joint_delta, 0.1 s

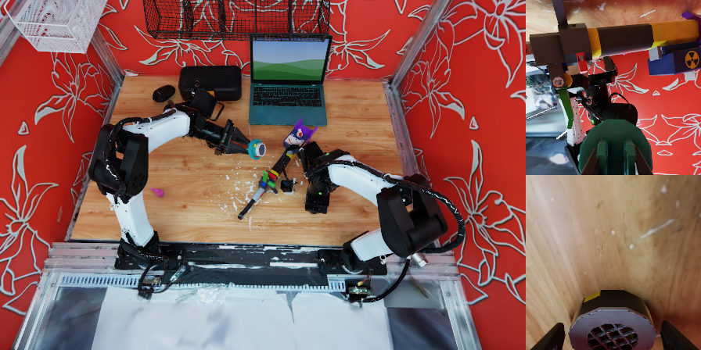R joints 29 84 45 -50 1 -53, 192 -200 23, 0 0 -100, 99 -15 0, 76. L joints -20 110 76 -37 71 -99, 305 16 154, -23 -92 -30, 93 -30 19, 26. Camera -154 -33 869, 46 0 -89, 2 -100 1

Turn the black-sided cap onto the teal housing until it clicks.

R499504488517499509501 L500500500500500500489
